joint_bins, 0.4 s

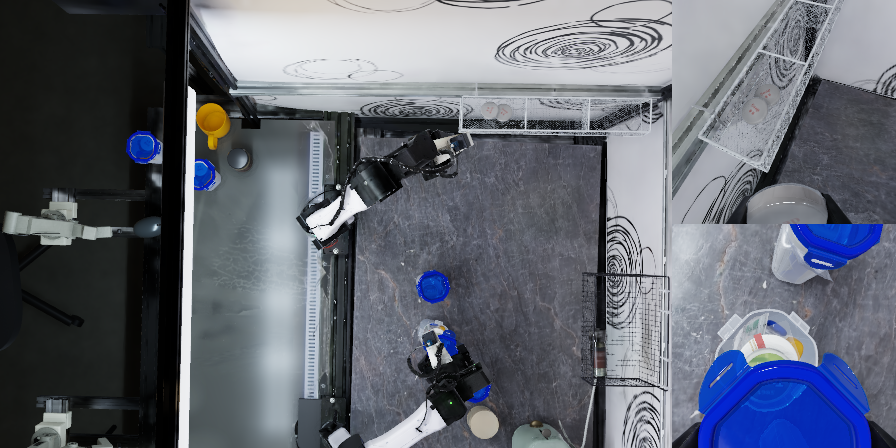R joints 35 103 98 -71 -19 -82, 287 -38 199, 1 41 -91, 87 45 21, 85. L joints 37 81 128 -81 8 10, 260 465 472, 74 36 -56, 40 -91 -6, 40. Camera 23 256 2016, -1 2 -100, 100 2 -1

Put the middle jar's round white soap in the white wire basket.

128 128 128 128 128 128 215 128 128 126 129 128 128 90
